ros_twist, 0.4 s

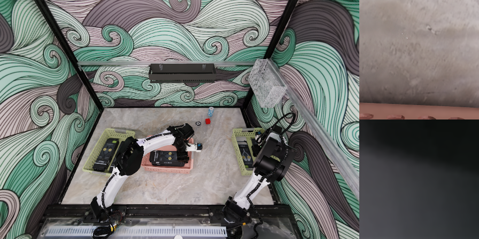R 319 -556 26, 16 -17 -97, 0 -98 18, 70. L 310 -100 28, -2 -29 -96, -100 0 2, 83. Camera -133 -66 883, 65 1 -76, 0 -100 -1

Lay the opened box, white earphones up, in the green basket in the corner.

right_twist: {linear: {x: -0.001, y: 0.002, z: 0.000}, angular: {x: 0.00, y: 0.00, z: 0.00}}
right_gripper: {position: 0.085}
left_twist: {linear: {x: 0.000, y: 0.000, z: 0.000}, angular: {x: 0.00, y: 0.00, z: 0.00}}
left_gripper: {position: 0.084}
